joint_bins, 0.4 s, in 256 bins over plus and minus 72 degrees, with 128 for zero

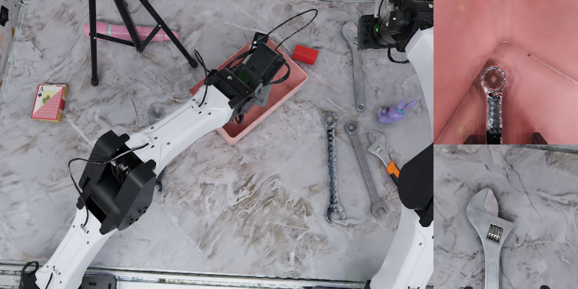R joints -1 136 124 -47 8 -6, 583 -338 103, 50 -15 -85, 0 -98 18, 44. L joints -42 148 126 -36 -14 -23, 494 -68 18, 55 -14 -82, -25 -97 0, 41. Camera 138 -12 732, 26 2 -96, 5 -100 -1

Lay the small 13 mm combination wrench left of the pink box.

128 128 128 128 128 128 123 129 127 124 131 128 129 0
